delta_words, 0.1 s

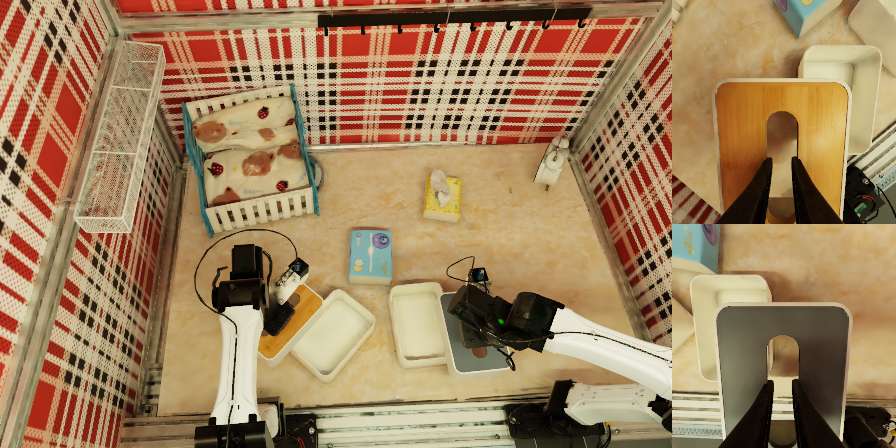R 289 967 325, -3 94 33, 99 -1 11, 18. L -117 967 359, 22 94 25, 76 0 -66, 19. Camera 1107, 0 86 51, 100 0 0

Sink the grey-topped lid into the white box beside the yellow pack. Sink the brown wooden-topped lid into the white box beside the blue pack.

R left 2 away 1 tipleft 1 open 10 L right 3 tipright 1 open 9
